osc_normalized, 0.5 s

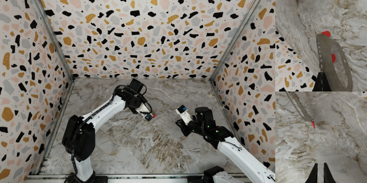R 270 -169 150, 57 45 -69, 62 -78 0, 11. L 365 18 165, 32 -47 -82, -46 68 -57, 2. Camera -115 75 875, 64 -2 -77, -1 -100 2

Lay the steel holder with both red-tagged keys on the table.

[0.000, 0.000, 0.000, 0.000, 0.000, 0.000, 0.78, 0.113, -0.027, -0.193, 0.167, 0.125, 0.032, 1.00]
